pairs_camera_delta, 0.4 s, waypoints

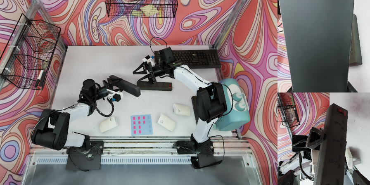R -4 -84 860, -94 26 21, 32 47 82, 80. L -100 -44 903, 83 -38 39, 11 82 56, 57. Camera 945, -1 -46 -89

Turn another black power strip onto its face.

R: position x=+22 y=+17 z=+39 rotation rx=+7.7 ry=+2.4 rz=-14.9 grip=+1 | L: position x=+8 y=+21 z=+13 rotation rx=-14.8 ry=-11.5 rz=+1.0 grip=-41
